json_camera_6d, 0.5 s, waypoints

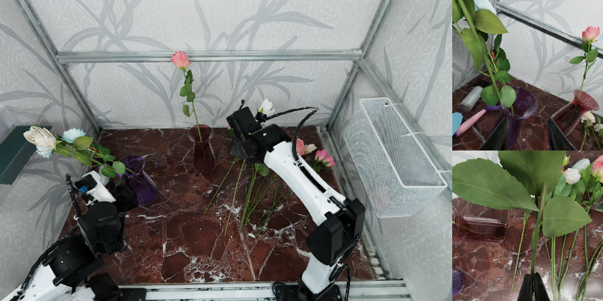R 70 1 805, -1 7 100, 94 34 -1, 3. L -303 87 680, -21 -67 71, 90 -41 -12, 41. Camera 882, 0 -63 -78
{"right": {"position": [0.070, 0.001, 0.805], "rotation": [0.338, -0.939, 0.065, 0.941, 0.337, -0.014], "gripper": 0.003}, "left": {"position": [-0.303, 0.087, 0.680], "rotation": [-0.373, -0.614, -0.696, 0.904, -0.410, -0.122], "gripper": 0.041}}

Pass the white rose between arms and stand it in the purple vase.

{"right": {"position": [0.021, -0.046, 0.740], "rotation": [0.163, -0.966, -0.200, 0.962, 0.111, 0.248], "gripper": 0.000}, "left": {"position": [-0.263, 0.077, 0.669], "rotation": [-0.224, -0.696, -0.682, 0.963, -0.052, -0.264], "gripper": 0.042}}
